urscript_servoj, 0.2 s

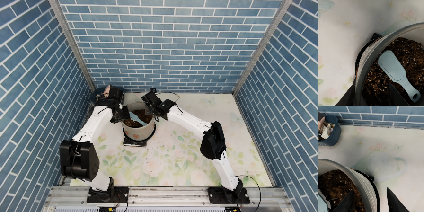R joints 49 130 124 -44 22 32, 436 94 189, 67 19 -71, 18 -98 -9, 50. L joints -6 90 78 -54 3 -24, 368 257 181, 40 -8 -91, 26 -95 20, 49. Camera -130 62 889, 64 -1 -77, 0 -100 2
servoj([0.8573, 2.2710, 2.1583, -0.7730, 0.3927, 0.5633]) # right
rq_move(118) # right
servoj([-0.1011, 1.5760, 1.3620, -0.9505, 0.0501, -0.4271]) # left
rq_move(121) # left

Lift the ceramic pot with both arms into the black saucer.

servoj([0.8668, 2.2815, 2.1579, -0.8436, 0.3758, 0.4993]) # right
rq_move(86) # right
servoj([-0.1040, 1.6024, 1.3455, -0.9680, -0.0319, -0.3773]) # left
rq_move(84) # left
